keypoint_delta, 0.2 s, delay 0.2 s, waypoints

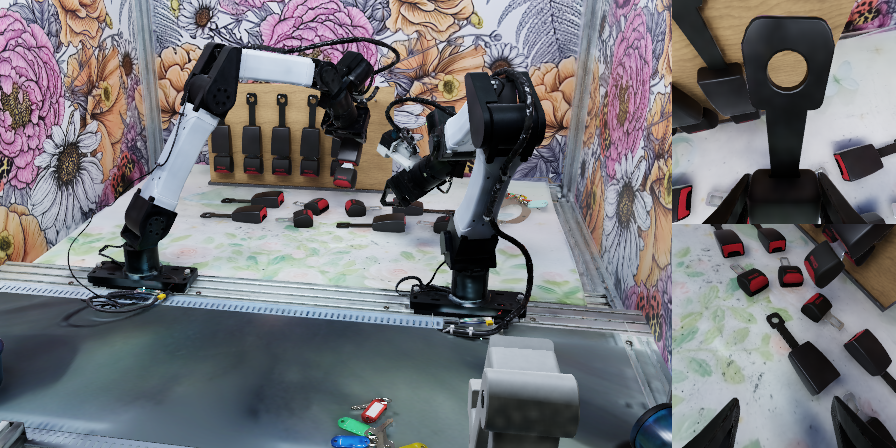R 125 479 1337, -51 62 60, 65 -17 74, 67. L 40 415 1555, 24 71 66, 93 2 -36, 47. Camera 595, 0 38 93, 100 0 0

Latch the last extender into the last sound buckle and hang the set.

R502513488481499436455518467 L529491533464476536547479503
